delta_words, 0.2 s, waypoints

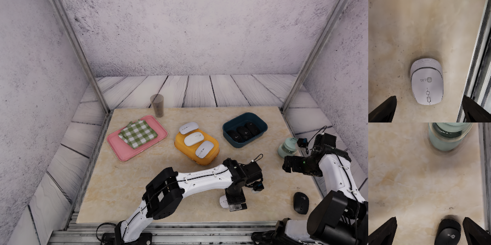R 483 763 392, 2 95 32, 99 3 -15, 85. L 203 814 288, 19 98 1, 11 -1 -99, 85. Camera 885, -1 75 66, 100 1 0

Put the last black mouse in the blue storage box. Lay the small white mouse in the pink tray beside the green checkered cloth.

R right 19 near 43 tipaway 1 cw 6 tipright 2 open 1 L left 3 up 1 away 1 ccw 1 tipleft 1 open 1
